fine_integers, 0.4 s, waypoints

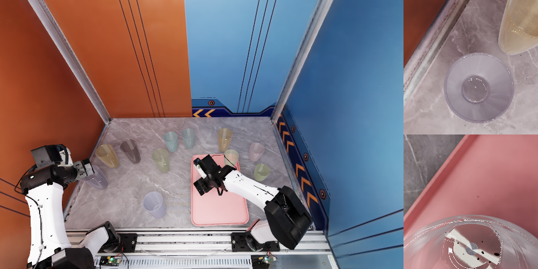R 246 -99 72, 34 26 -90, 62 -78 0, 94. L 219 430 230, 50 28 -82, 48 -88 0, 94. Camera -127 -87 880, 64 1 -77, -1 -100 -1
24635,-9873,7219,-27704,-9693,-6244,9380,21914,42968,22998,-27690,-7097,-8779,9380

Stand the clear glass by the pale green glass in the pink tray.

25563,-9155,7858,-27539,-9625,-6555,9380,21912,42967,22991,-27692,-7097,-8777,9380
